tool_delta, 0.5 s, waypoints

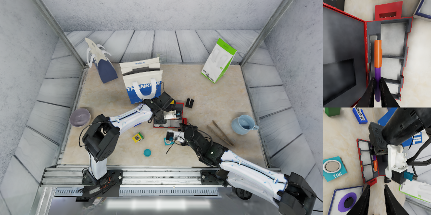R 99 736 233, -36 61 71, 16 -71 69, 29. L 9 810 317, 24 95 18, -1 19 -98, 10. Camera 850, 0 90 43, 100 0 0

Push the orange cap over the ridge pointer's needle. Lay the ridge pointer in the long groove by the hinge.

R499502499500500501501 L507490505506502501490
